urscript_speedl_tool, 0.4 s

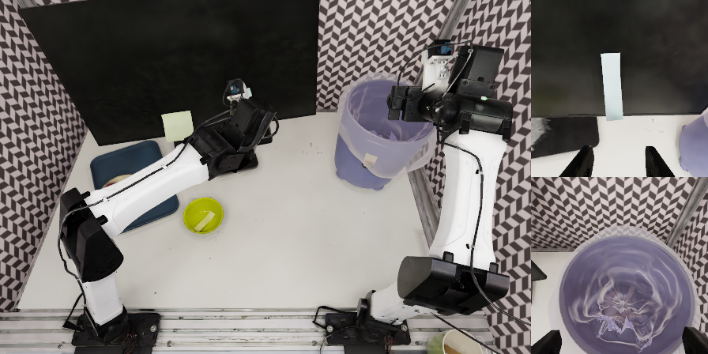R 323 477 515, 0 60 80, 100 -1 0, 92. L -26 569 537, 9 47 88, 96 -26 4, 42. Camera 861, 1 84 55, 100 -1 0

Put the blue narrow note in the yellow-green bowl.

speedl(in_tool([0.000, 0.000, 0.000, 0.00, 0.00, 0.00]), a=5) # right
rq_move(1) # right
speedl(in_tool([0.000, -0.001, 0.025, 0.02, 0.01, -0.02]), a=5) # left
rq_move(139) # left
